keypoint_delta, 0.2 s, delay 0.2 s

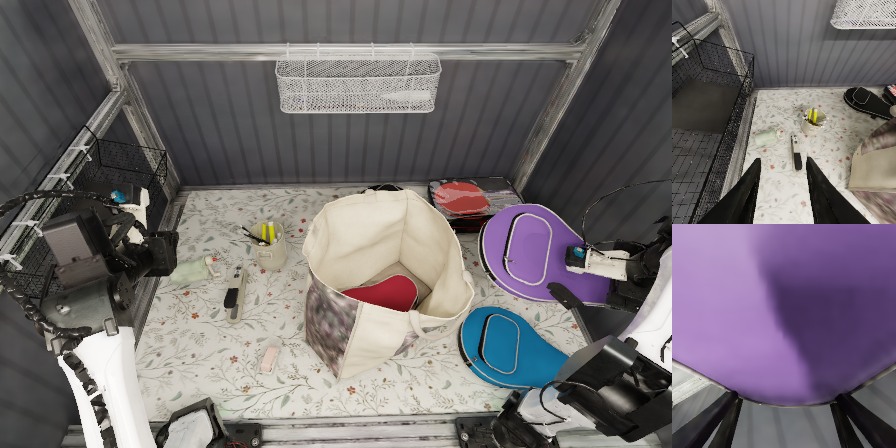R 537 605 356, 15 95 28, 37 -32 87, 85. L -314 506 393, -2 52 86, 100 0 2, 45. Camera 865, 0 77 64, 100 0 0

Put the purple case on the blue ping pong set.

R503544483530486510507520438 L500500500505500500496500500
